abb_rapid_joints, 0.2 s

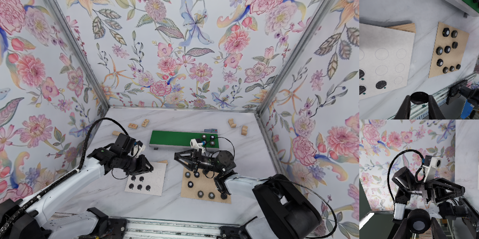R joints 30 91 28 71 -53 103, 247 -10 227, 13 99 10, -10 11 -99, 28. L joints -23 72 49 -43 29 -37, 223 126 136, 14 -58 -81, 9 -80 59, 24. Camera -44 -36 809, 65 4 -76, 6 -100 -1
T_ROB_R: MoveAbsJ [29.6,90.7,27.5,71.0,-52.8,103.0], vmax, fine, tool0;
T_ROB_R: g_MoveTo 28.3;
T_ROB_L: MoveAbsJ [-23.0,72.0,48.7,-43.4,28.9,-36.5], vmax, fine, tool0;
T_ROB_L: g_MoveTo 23.7;

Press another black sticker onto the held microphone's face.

T_ROB_R: MoveAbsJ [30.2,89.5,26.6,74.5,-52.2,102.7], vmax, fine, tool0;
T_ROB_R: g_MoveTo 22.4;
T_ROB_L: MoveAbsJ [-20.4,70.0,53.4,-40.8,44.9,-36.0], vmax, fine, tool0;
T_ROB_L: g_MoveTo 20.2;
